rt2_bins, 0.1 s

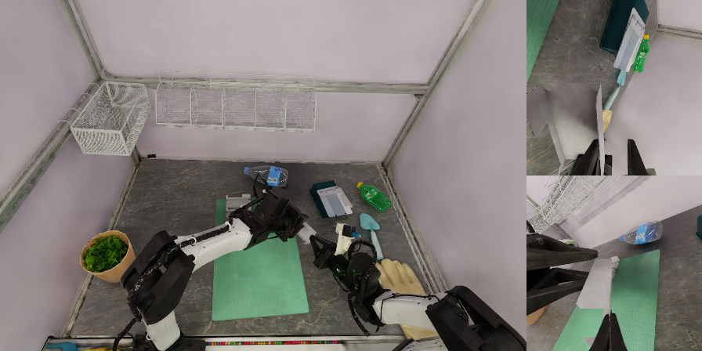R 312 -83 147, 79 60 -15, 42 -70 -58, 1. L 353 -44 180, 46 -70 -55, 47 -33 82, 23. Camera -95 85 881, 66 1 -75, 7 -100 6

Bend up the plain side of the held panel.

0 128 128 128 128 128 128 255 128 128 128 127 128 128 195
